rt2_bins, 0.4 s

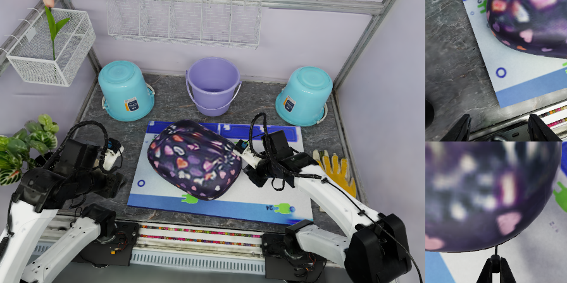R 216 -142 105, 29 46 -84, 84 -54 0, 9. L 122 260 182, 47 -17 -86, -34 -94 0, 57. Camera -154 -32 865, 53 2 -85, 7 -100 2

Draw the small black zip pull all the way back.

0 126 129 131 129 128 128 168 128 128 128 128 128 128 93
